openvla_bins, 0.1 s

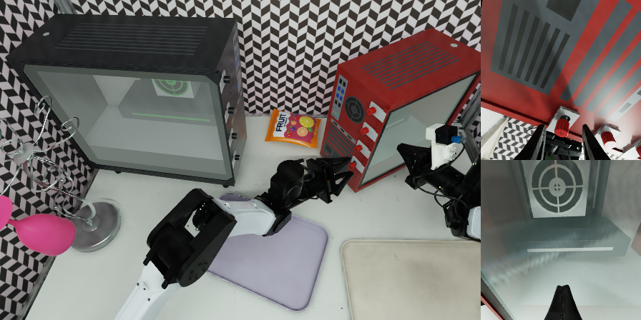R 386 -27 721, -45 -60 66, 88 -39 25, 0. L 262 18 746, 89 -39 24, -27 -87 -41, 38. Camera 725, -8 -62 -78

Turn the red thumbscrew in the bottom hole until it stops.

128 128 128 128 128 128 0 129 127 129 132 126 129 88
